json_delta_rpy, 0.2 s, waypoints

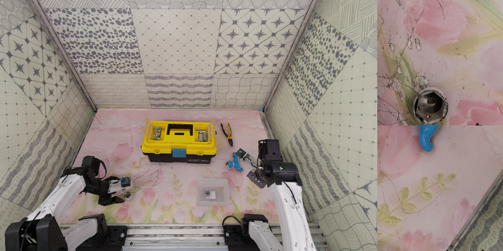R 186 -344 196, 42 -20 -89, 60 -68 44, 54. L 145 242 65, 6 -50 -87, -99 -16 2, 55. Camera -140 -52 873, 65 -1 -76, 0 -100 0

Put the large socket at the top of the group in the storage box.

{"right": {"position": {"x": 0.0, "y": 0.0, "z": -0.3}, "rotation": {"roll": 0.0, "pitch": 0.1, "yaw": 0.7}}, "left": {"position": {"x": 9.6, "y": -4.9, "z": -10.0}, "rotation": {"roll": 1.0, "pitch": -1.1, "yaw": 0.4}, "grip": 0.61}}
